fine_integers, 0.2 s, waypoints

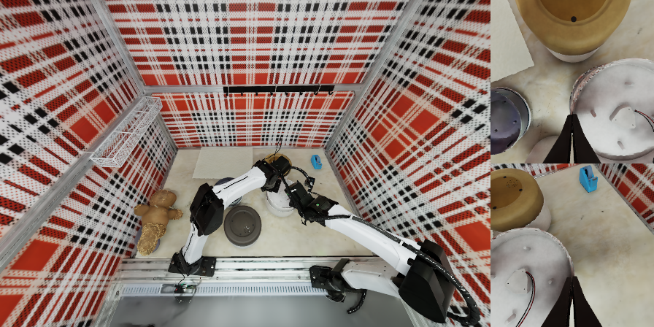R 296 -173 140, 64 -21 -74, -32 -95 -1, 4. L 351 -21 139, 35 -11 -93, -30 -95 0, 3. Camera -49 62 796, 64 6 -77, 8 -100 -1
29647,-17322,13969,27967,-4664,10811,361,35129,-2070,13902,29953,-4629,5694,279

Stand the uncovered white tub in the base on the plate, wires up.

29606,-17378,14356,28006,-4679,10767,0,35056,-2042,14248,29990,-4765,5618,0
